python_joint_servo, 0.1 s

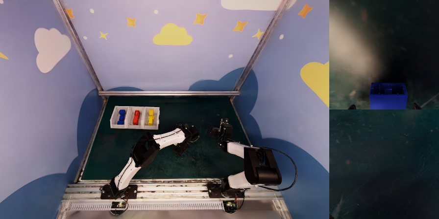R joints -2 86 29 20 10 8, 369 -350 63, 76 -20 -62, -27 -96 -1, 97. L joints -57 131 104 -63 0 -103, 233 -62 27, -1 1 -100, 72 -69 -1, 53. Camera -113 48 908, 63 -1 -78, -1 -100 0
right.servo_j([-0.042, 1.504, 0.509, 0.346, 0.168, 0.145])
right.gripper.move(0.097)
left.servo_j([-0.990, 2.279, 1.820, -1.108, 0.006, -1.803])
left.gripper.move(0.053)

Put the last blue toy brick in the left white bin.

left.servo_j([-0.988, 2.296, 1.815, -1.078, 0.006, -1.783])
left.gripper.move(0.054)
